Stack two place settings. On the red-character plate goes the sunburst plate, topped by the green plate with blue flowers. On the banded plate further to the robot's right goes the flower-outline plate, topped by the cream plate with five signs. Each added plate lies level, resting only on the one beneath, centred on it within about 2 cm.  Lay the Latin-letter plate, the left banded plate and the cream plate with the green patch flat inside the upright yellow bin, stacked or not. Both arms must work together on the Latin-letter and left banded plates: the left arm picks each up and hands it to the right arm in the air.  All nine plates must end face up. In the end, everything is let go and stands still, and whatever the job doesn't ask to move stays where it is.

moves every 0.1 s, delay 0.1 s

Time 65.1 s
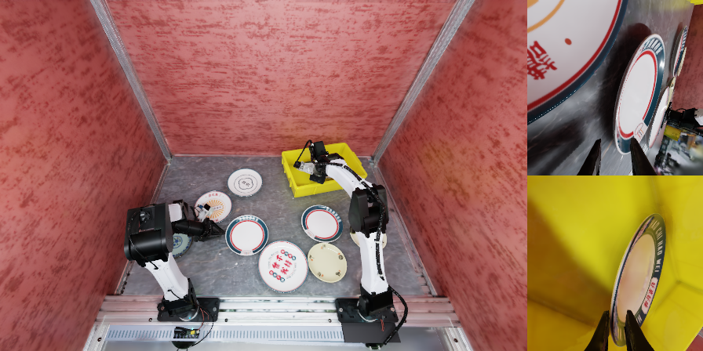C551 R568704418517586549533449579014 L462716349580559513559419504027

R500506485488499501500 L506504503
R500496483491499500500 L511503505501499499500
R499486482493499499500 L515503505
R499480481493498499500 L515503504500499500500
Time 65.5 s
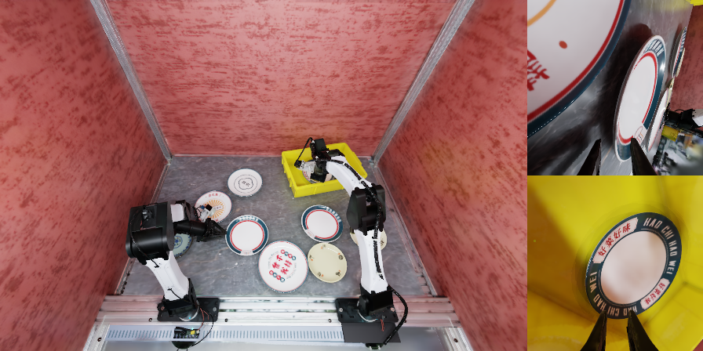C551 R568703417516589544534454582017 L464718349581558512558418505027

R492471486497496500505 L511501505
R485464492501494500505 L508500505501499501500
R482464494503493500500 L506500504
R472467489506489500505 L503499503502500501490
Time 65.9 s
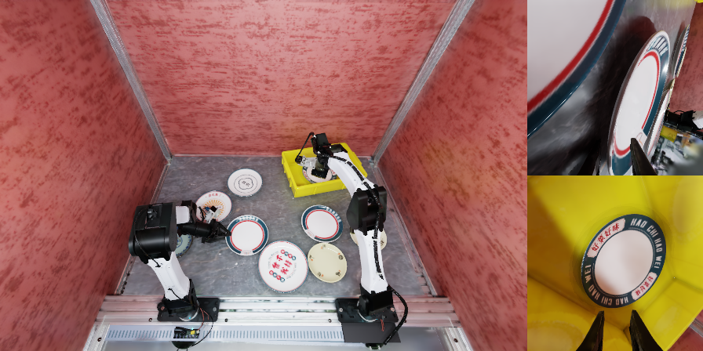C551 R567695418515588546534452581022 L469720349581558511557418507027

R461473484507486499505 L500499502502500501490
R454474480509484499500 L498499501502501502494
R453474478511483499500 L498499502502500502482
R457476475512483499500 L498499502502500502483
